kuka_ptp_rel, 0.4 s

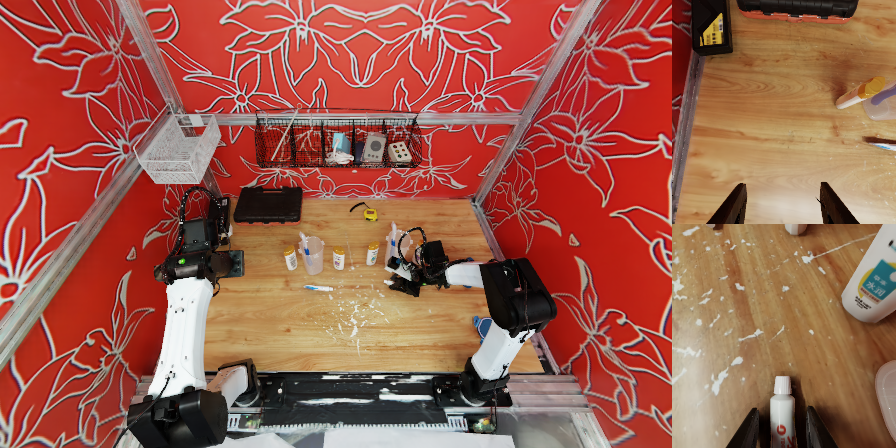R joints 11 104 47 -9 -38 -53, 326 -137 17, 21 67 -72, 95 -30 0, 33. L joints 11 63 66 -60 3 6, 273 350 229, 55 6 -83, 9 -100 -1, 49. Camera -128 62 873, 65 0 -76, 0 -100 0

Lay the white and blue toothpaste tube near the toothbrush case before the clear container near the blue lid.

R: PTP_REL {A1 0.01, A2 -0.03, A3 -0.22, A4 0.31, A5 -0.01, A6 0.10}
R: GRIP(34.8)
L: GRIP(50.1)
